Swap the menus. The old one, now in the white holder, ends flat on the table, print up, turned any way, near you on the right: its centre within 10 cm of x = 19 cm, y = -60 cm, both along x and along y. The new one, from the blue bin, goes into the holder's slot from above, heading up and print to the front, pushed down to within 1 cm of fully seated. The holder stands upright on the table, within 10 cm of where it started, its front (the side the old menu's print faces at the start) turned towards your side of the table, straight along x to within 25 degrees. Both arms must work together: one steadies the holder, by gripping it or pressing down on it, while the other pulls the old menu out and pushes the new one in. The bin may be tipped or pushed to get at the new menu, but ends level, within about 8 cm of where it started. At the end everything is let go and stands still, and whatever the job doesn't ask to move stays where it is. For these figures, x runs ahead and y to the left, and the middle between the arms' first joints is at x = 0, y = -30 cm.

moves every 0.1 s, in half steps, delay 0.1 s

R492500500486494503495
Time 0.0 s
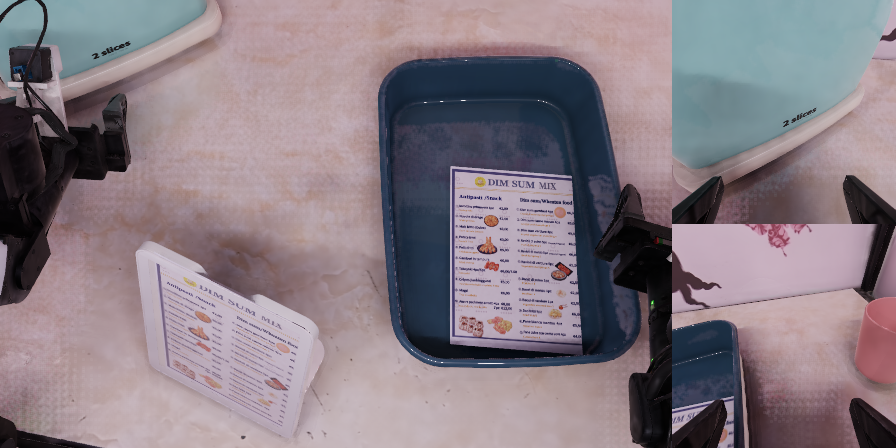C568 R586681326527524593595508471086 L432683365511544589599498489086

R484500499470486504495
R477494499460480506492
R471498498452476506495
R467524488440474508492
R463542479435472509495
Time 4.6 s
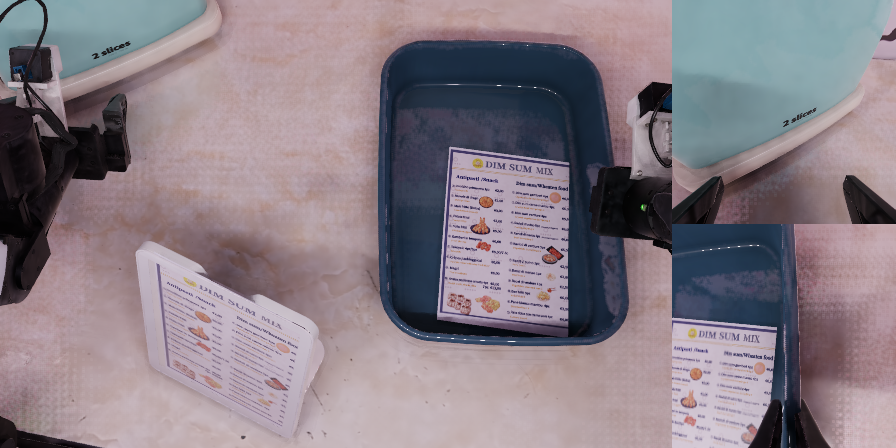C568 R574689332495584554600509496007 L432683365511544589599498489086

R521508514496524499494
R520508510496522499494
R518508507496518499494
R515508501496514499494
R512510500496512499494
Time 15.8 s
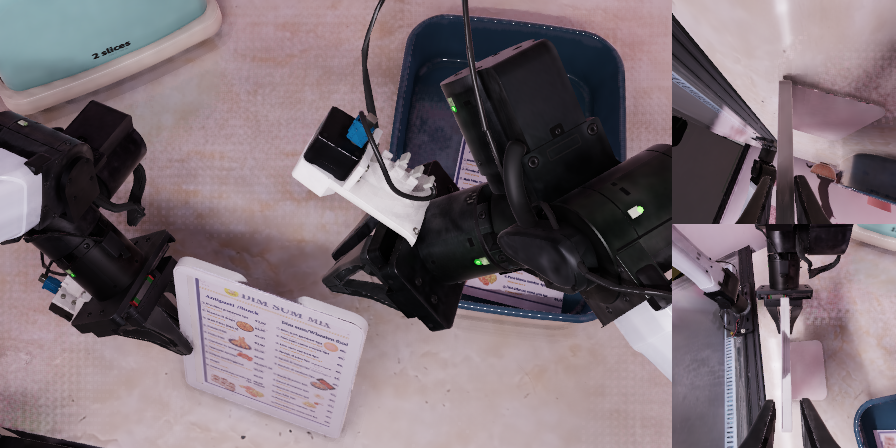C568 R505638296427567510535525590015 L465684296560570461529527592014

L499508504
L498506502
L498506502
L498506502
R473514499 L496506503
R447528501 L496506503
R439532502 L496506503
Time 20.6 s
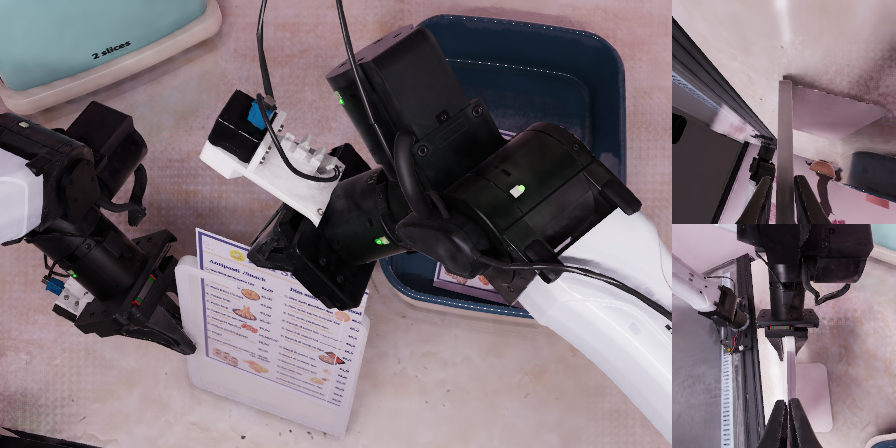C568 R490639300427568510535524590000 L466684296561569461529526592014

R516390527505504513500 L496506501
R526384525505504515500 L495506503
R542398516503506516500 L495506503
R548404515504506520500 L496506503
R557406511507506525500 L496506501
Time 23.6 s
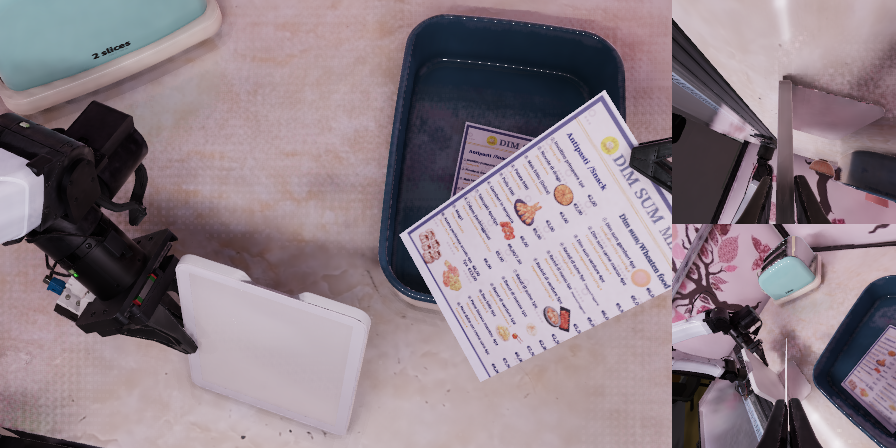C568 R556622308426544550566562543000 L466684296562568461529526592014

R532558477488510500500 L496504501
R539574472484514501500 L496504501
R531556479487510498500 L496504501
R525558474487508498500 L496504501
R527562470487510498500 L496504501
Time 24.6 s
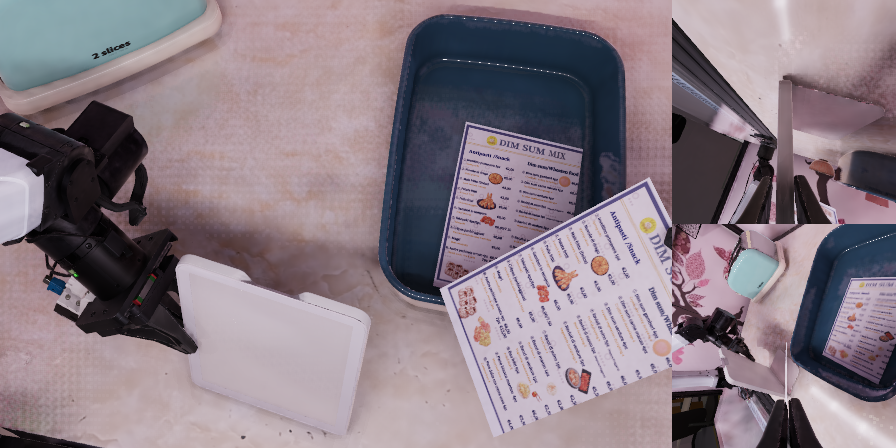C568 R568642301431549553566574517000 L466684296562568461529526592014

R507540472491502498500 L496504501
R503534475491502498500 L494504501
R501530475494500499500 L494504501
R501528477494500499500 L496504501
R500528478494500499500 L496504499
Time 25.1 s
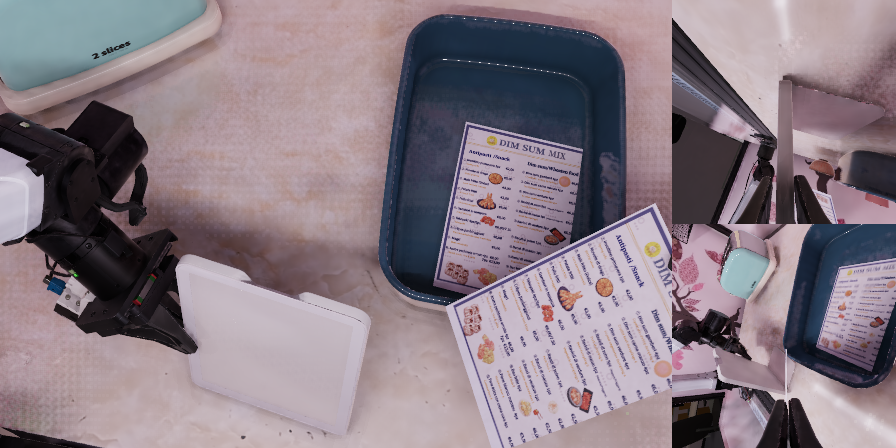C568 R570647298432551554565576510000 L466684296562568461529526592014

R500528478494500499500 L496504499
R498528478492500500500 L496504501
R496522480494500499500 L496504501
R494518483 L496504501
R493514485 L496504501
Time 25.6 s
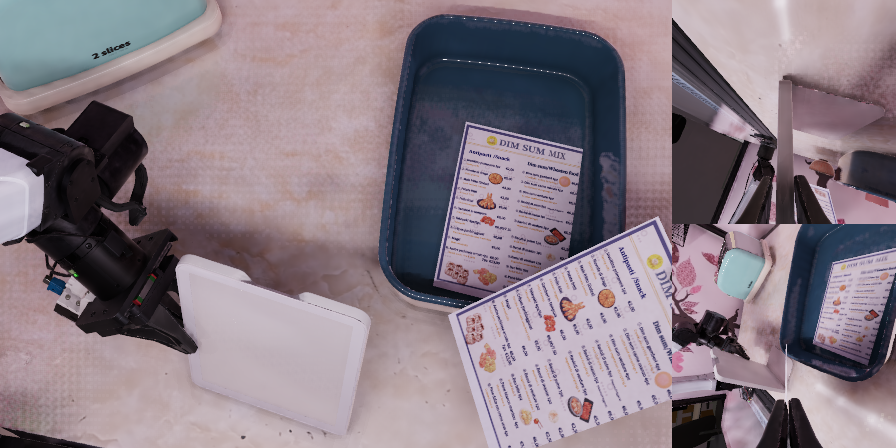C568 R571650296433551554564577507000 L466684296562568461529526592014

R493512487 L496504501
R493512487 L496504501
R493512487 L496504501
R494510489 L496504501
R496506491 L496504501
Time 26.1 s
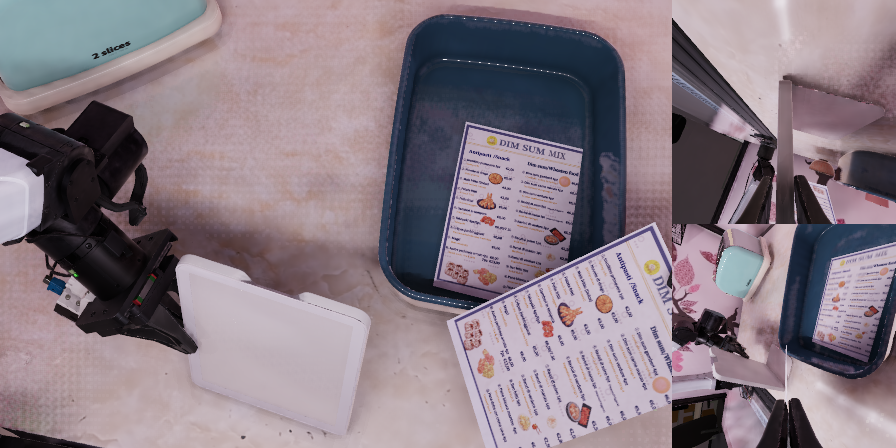C568 R571651296433551553564577507000 L466684296562568461529526592014

R497502495 L494504501
L496504501
L496504501
L496504499
L496504501
R507524484493506506500 L496504501
R514548469488512511500 L496504501
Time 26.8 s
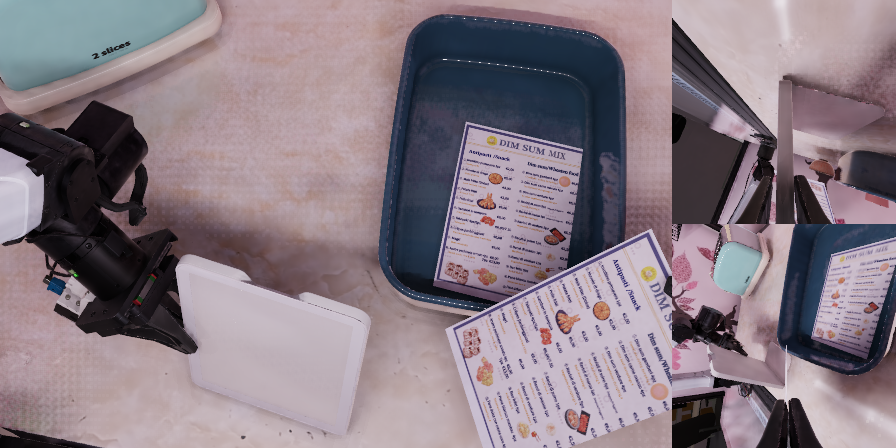C568 R571652294433552552564576506000 L466684296562568461529526592014

R520568457482516514500 L496504501
R514548471487510509500 L496504501
R512548469492510510500 L496504501
R513554465493514514500 L496504501
R513570454488518521500 L496504501
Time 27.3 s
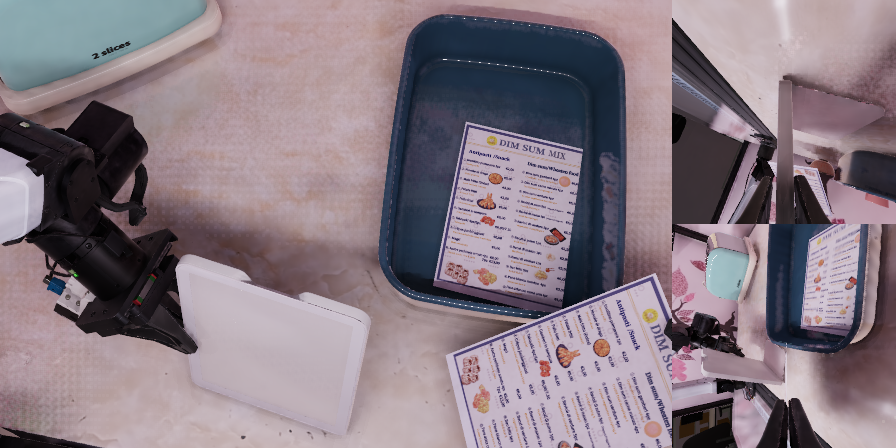C568 R573662287434552555558581493000 L466684296562568461529526592014

R518574458494522520500 L496504501
R519574461501526516500 L496504501
R517558472506520509500 L496504501
R531552483515524501500 L496504501
R545548493523528493500 L496504501
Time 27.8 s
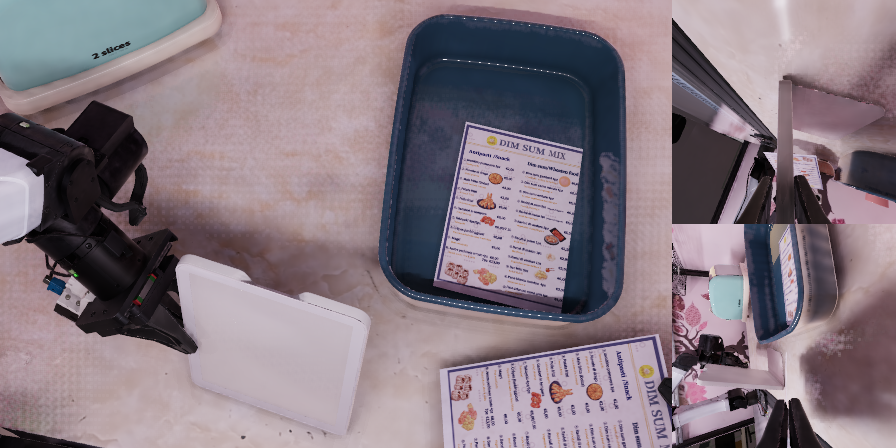C568 R575675278439545565543588479000 L466684296562568461529526592014

R536540497519522494500 L496504501
R523524503515512493500 L494504501
R514520507510500488514 L496504501
R511524504505498487512 L496504499
R506534501501496485525 L496504499
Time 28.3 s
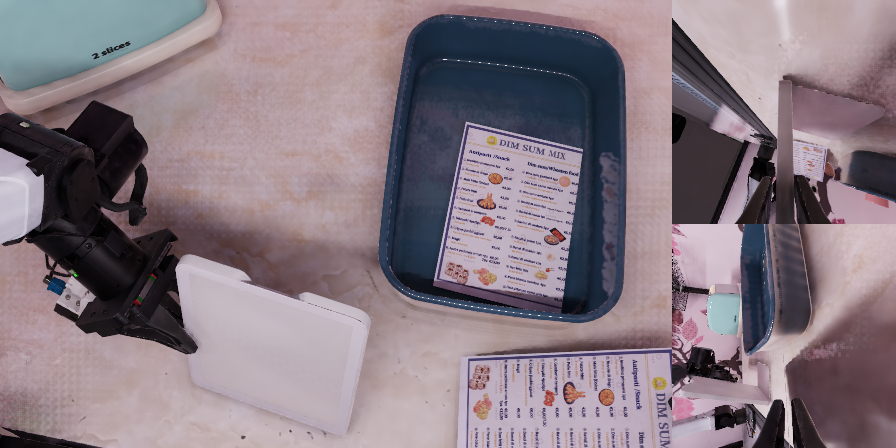C568 R579682276448543574545587481008 L466684296562568461529526592014

R502540500498496482516 L496504501
R498544500496494478524 L496504501
R496544501493492475516 L496504501
R500538500493492475521 L496504501
R504534499494492479513 L494504501
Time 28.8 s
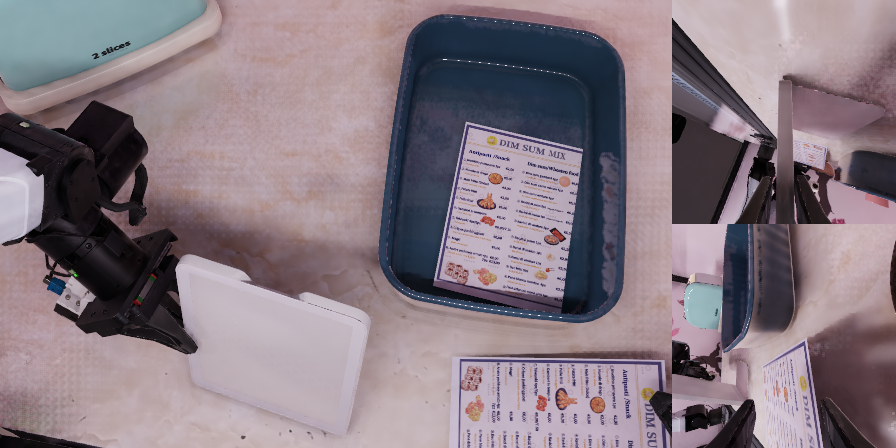C568 R579688276451549572557581483047 L466684296562568461529526592014

R517526492495494485511 L496504501
R526518487495494487500 L496504499
R533506481495494487500 L496504499
R541496479495494485500 L496504501
R531466490485484485478 L496504501
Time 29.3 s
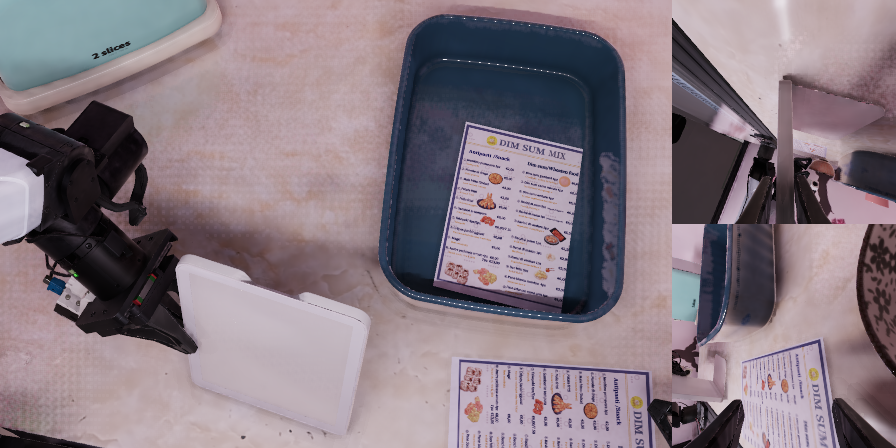C568 R583692274455556569566573483060 L466684296562568461529526592014

R516438501474478485478 L496504501
R502434510466474484488 L496504501
R490444510461478488500 L496504501
R482466510453484491500 L494504501
R486476511451488488500 L494504501
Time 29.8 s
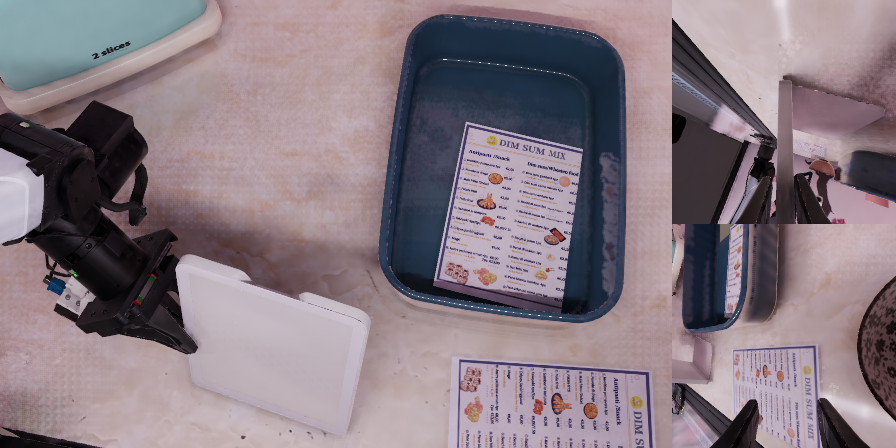C568 R587681276456572554581558489039 L466684296562568461529526592014

R495476524455490479500 L496504501
R501476533460494472500 L496504499
R502476549465498466500 L496504499
R503474563469502459500 L496504501
R501474577479508459500 L496504501
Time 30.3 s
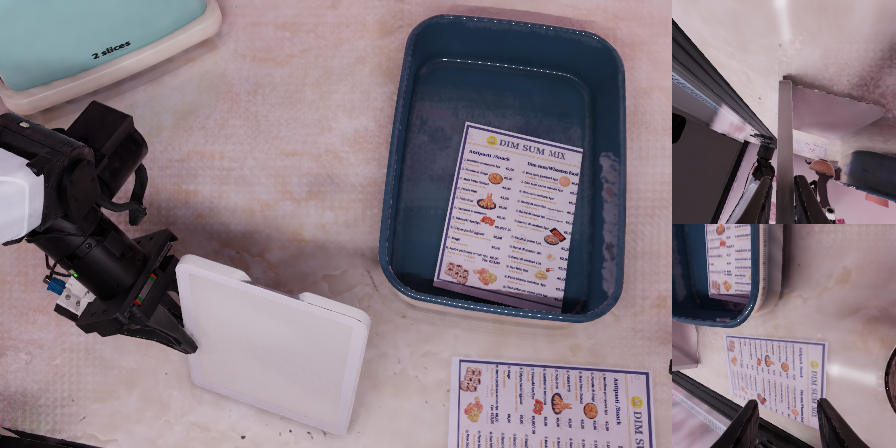C568 R583675283463588529591541490039 L466684296562568461529526592014

R501478587488512460500 L496504501
R503484585493516465500 L496504501
R498484590499516467500 L496504501
R493482595504518471500 L496504501
R487480598509516474500 L496504501
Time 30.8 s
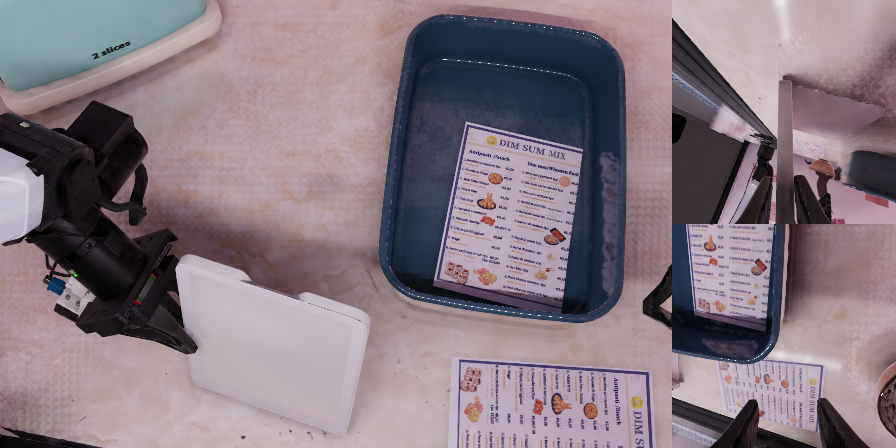C568 R578670297482596521598520491039 L466684296562568461529526592014

R480482602514516477500 L496504501
R476484603516516478500 L496504501
R470484602517516482500 L496504501
R466488603519516484500 L496504501
R462494604520516486500 L496504501
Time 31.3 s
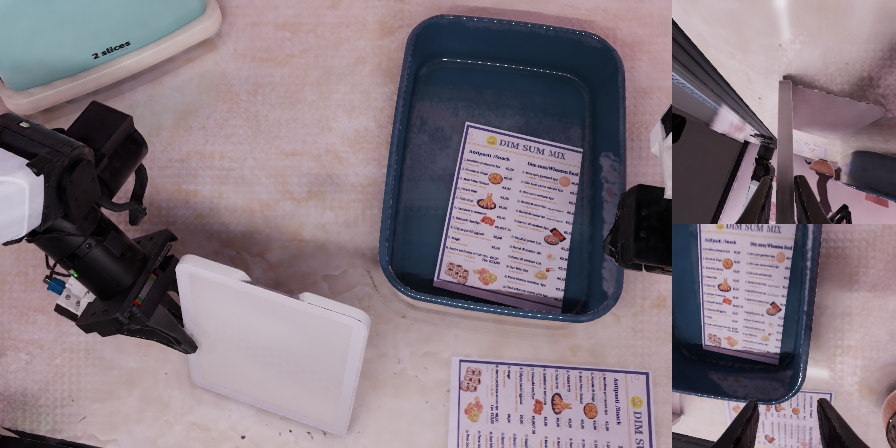C568 R570668311494597524599508491039 L466684296562568461529526592014

R460496602520514488500 L496504501
R456504605521514492500 L496504501
R456510603521514494500 L494504501
R459514598521514494500 L494504501
R470508582520512496500 L496504499
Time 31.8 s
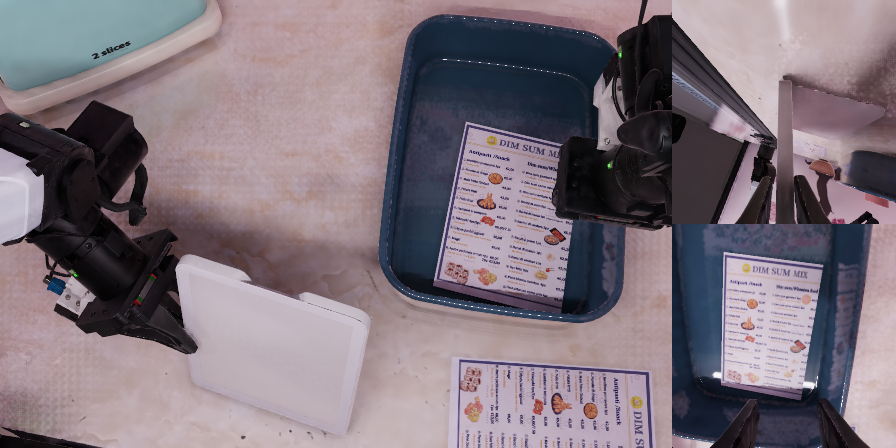C568 R560671324500596529599503489039 L466684296562568461529526592014

R478512572518510496500 L496504499
R485514564516510499500 L496504499
R486518560516508499500 L496504501
R485518556514508499500 L496504501
R486514552514506499500 L496504501
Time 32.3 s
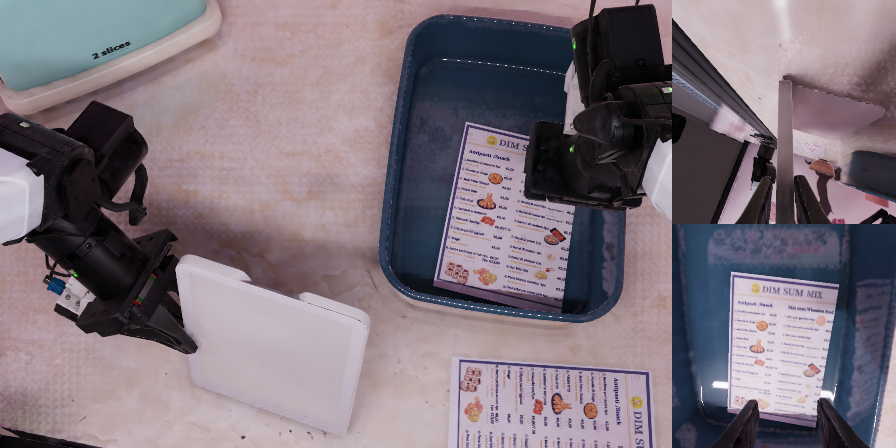C568 R556676330502595531599502487039 L466684296562568461529526592014

R487514548512506500500 L496504501
R488514543512506500500 L496504501
R488514543512506500500 L496504501
R488514541510506498500 L496504501
R490516539510506498500 L496504501
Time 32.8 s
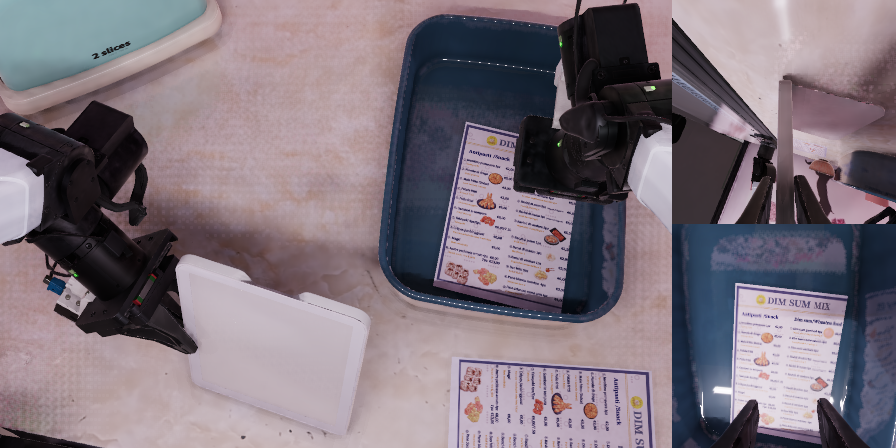C568 R555678333502594533599503487039 L466684296562568461529526592014

R491512535508506498500 L496504501
R493504534510506500500 L496504501
R494502532510506500500 L496504501
R494500532510506500500 L494504501
R496502529510506498500 L494504501
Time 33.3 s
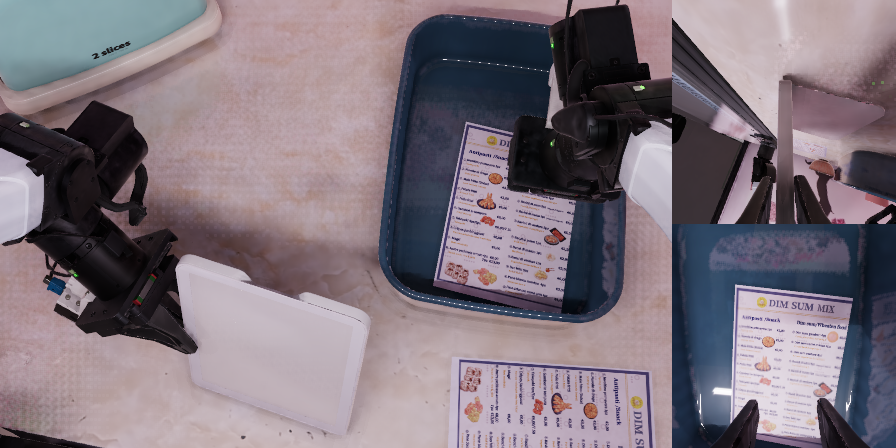C568 R554680334502594533599502487039 L466684296562568461529526592014

R495502527510506498500 L496504501
R495500526508504498500 L496504499
R498498519506502501500 L496504501
R500494512 L496504501
R500494508 L496504501
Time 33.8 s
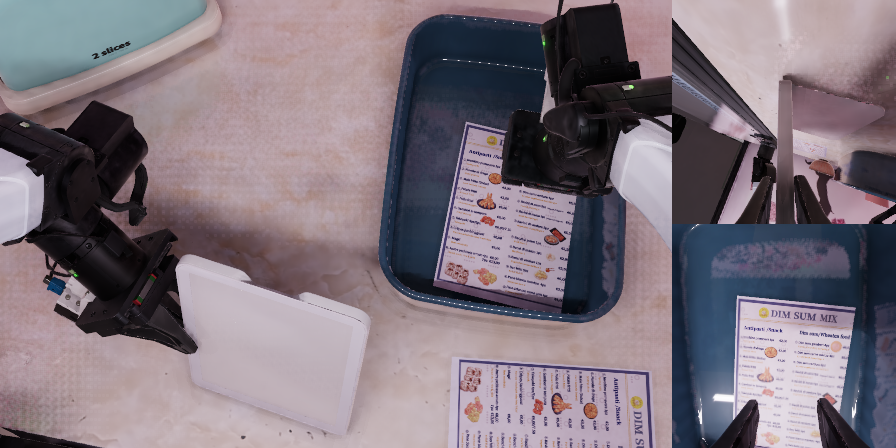C568 R553681337503593536599502485039 L466684296562568461529526592014

R501494504 L496504499
L496504501
L496504501
L496504501
L496504501
R500522502 L496504501
R500544508 L494504501
R498564511 L494504501
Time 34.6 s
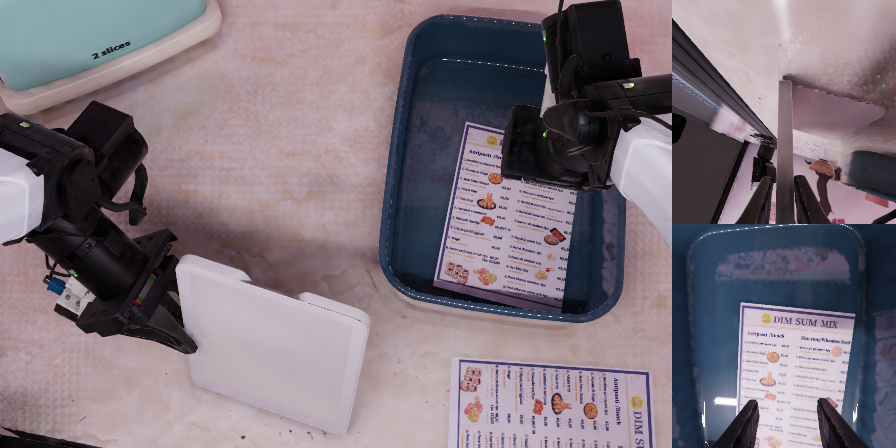C568 R553681339503593538599503485039 L466684296562568461529526592014

R500582508 L496504501
R499584506 L496504499
R498578511 L496504499
R498566509 L496504501
R499558504 L496504501
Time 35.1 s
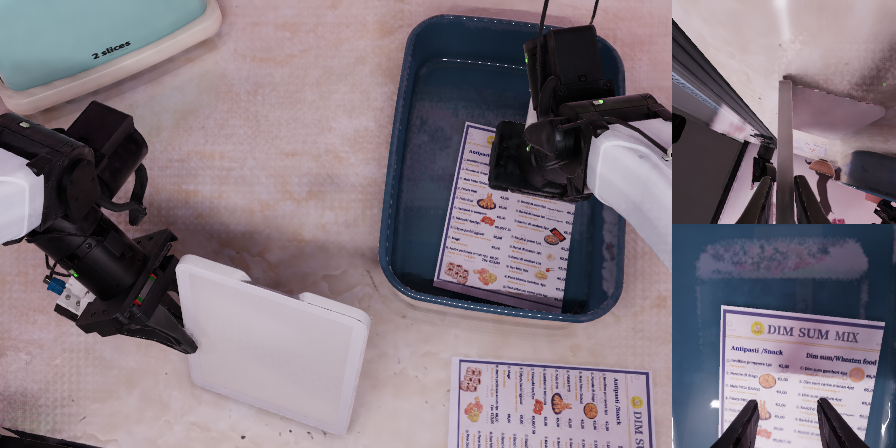C568 R553694341503593536599502485039 L466684296562568461529526592014

R498554500 L496504501
R497554496 L496504501
R489550494499498504500 L496504501
R482550491499500506500 L494504501
R471548486494500511500 L496504501
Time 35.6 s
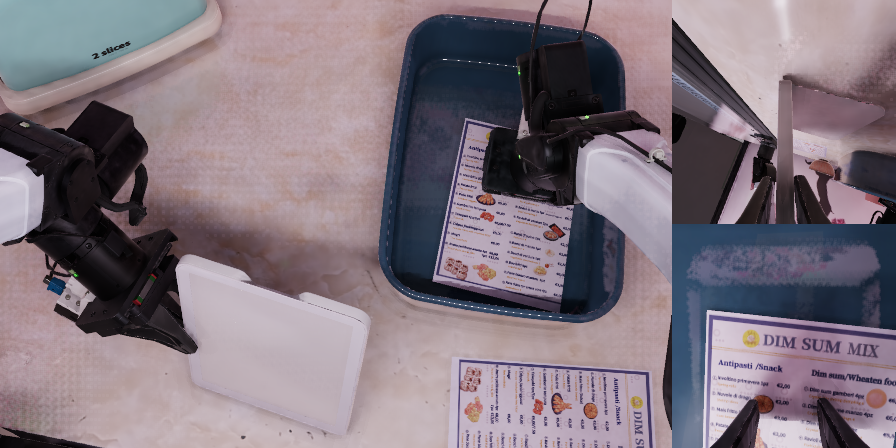C568 R552699344503591540599504485039 L466684296562568461529526592014

R459548480493500516500 L496504501
R446548474490498520500 L496504499
R435548470489496525500 L496504501
R428548468485494528500 L496504501
R425548464483494528500 L496504501
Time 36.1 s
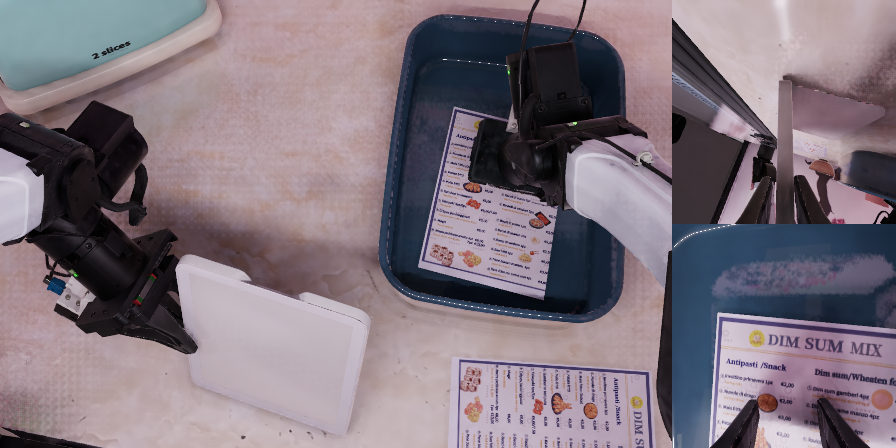C568 R547699348498588547598511483039 L466684296562568461529526592014

R431548461483494526500 L496504501
R434548458480494524500 L496504501
R445540462480494520500 L496504501
R456532466478494515500 L494504501
R464522473478494511500 L494504501
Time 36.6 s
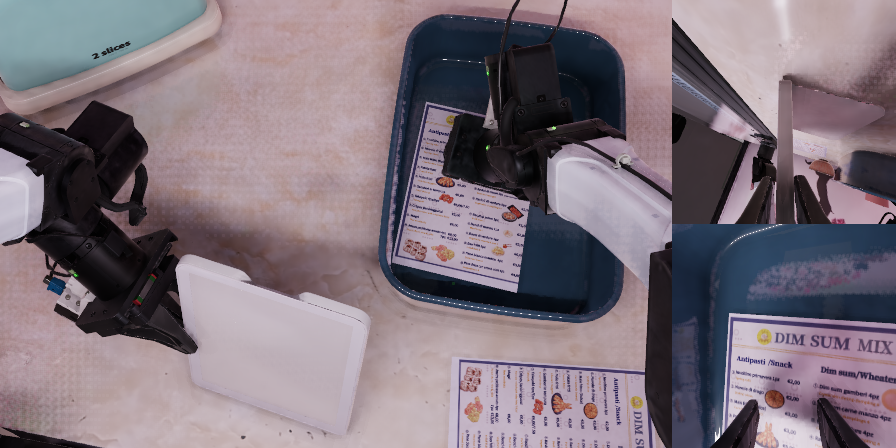C568 R539699349488587549596522484039 L466684296562568461529526592014

R469512480479494508500 L496504499
R482494481481494506500 L496504499
R495478485486496503500 L496504499
R514468487490498502500 L496504501
R532468485492498500500 L496504501
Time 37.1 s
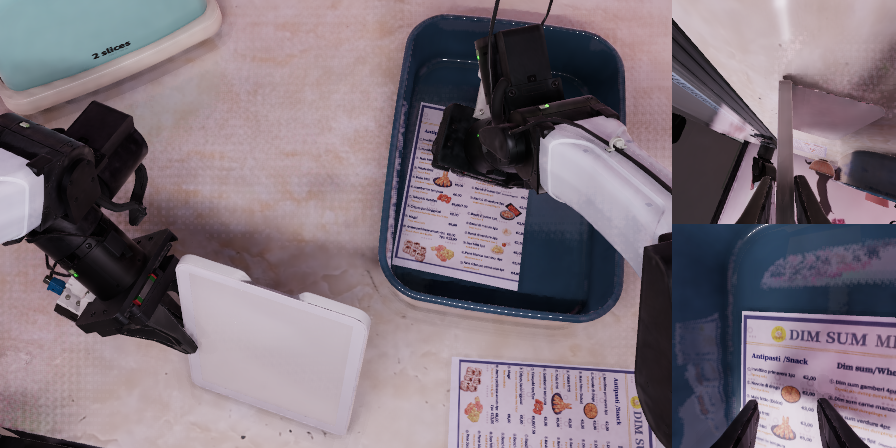C568 R536696349485589543596524485039 L466684296562568461529526592014

R547474503491500487522 L494504501
R557474521494500479522 L494504501
R546478527496498478512 L496504501
R542504518491498475521 L496504499
R541526502485498475521 L496504501
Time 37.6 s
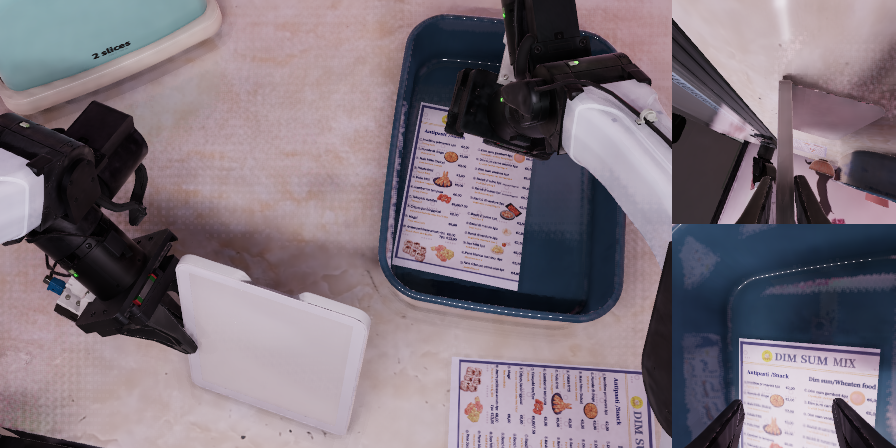C568 R542689354490589544597519482060 L466684296562568461529526592014

R541528502485498477511 L496504501
R537518503488498480500 L496504501
R533512503491498484500 L496504501
R527510501493498485500 L496504501
R522516498494498489505 L496504501
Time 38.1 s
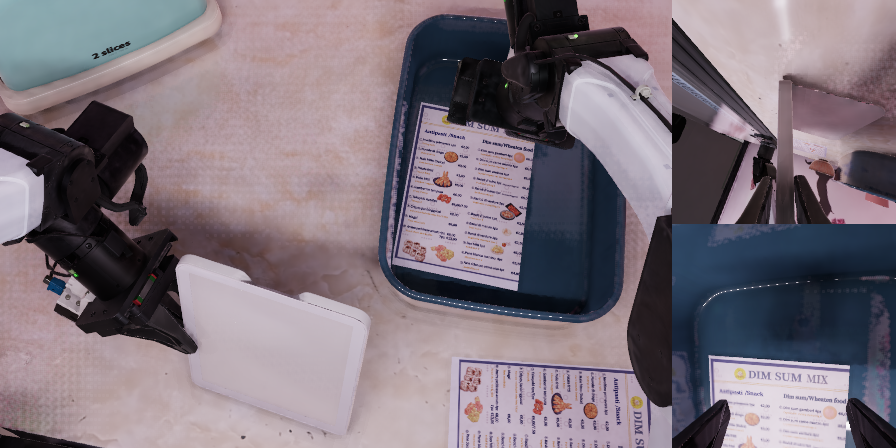C568 R548691358501592539598506481081 L466684296562568461529526592014

R517522494492498489505 L496504501
R518526496492498491500 L496504501
R516526499494498491500 L496504501
R514522497494498493500 L496504501
R512514498495498495500 L494504501
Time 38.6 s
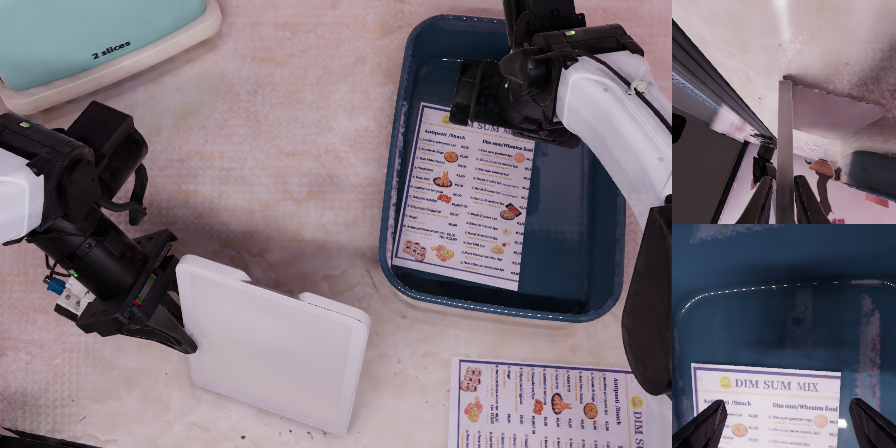C568 R550693359505593538598502481085 L466684296562568461529526592014

R509510496 L494504501
R507508496 L496504499
R509510494 L496504499
R507510494 L496504499
R507510494 L496504501
